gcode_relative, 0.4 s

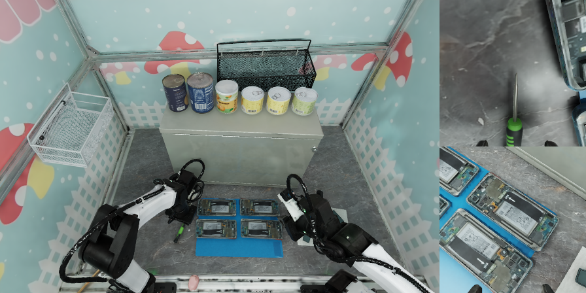R 213 -159 155, 55 37 -75, 56 -83 0, 40. L 249 200 32, 2 -1 -100, -35 -94 0, 36. Camera -91 35 908, 62 3 -78, 2 -100 -3

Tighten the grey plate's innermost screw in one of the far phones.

T1 G91 G1 X0.0 Y0.0 Z0.0 A0.0 B0.0 C0.0 S39.8
T2 G91 G1 X0.6 Y-0.3 Z-2.2 A0.0 B0.0 C0.0 S35.6
